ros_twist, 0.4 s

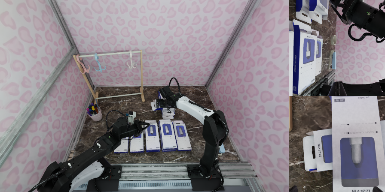R 419 -95 133, 51 5 -86, 2 -100 -4, 97. L 212 44 207, 42 -86 -27, 6 -28 96, 0. Camera -119 65 876, 64 -1 -77, -1 -100 0

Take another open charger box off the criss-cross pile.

right_twist: {linear: {x: 0.132, y: -0.066, z: -0.023}, angular: {x: -0.02, y: 0.00, z: -0.04}}
right_gripper: {position: 0.098}
left_twist: {linear: {x: 0.000, y: 0.000, z: 0.000}, angular: {x: 0.00, y: 0.00, z: 0.00}}
left_gripper: {position: 0.000}
